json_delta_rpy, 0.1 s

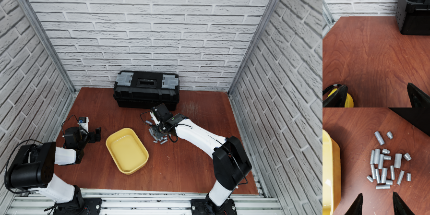R 339 -56 136, 43 24 -87, 53 -85 3, 45. L 378 333 68, 88 -1 -47, -1 -100 1, 93. Camera -119 -54 885, 63 -1 -78, 0 -100 2

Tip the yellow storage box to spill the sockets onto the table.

{"right": {"position": {"x": 1.0, "y": -2.3, "z": -0.2}, "rotation": {"roll": -0.1, "pitch": 0.1, "yaw": 0.0}, "grip": 0.49}}
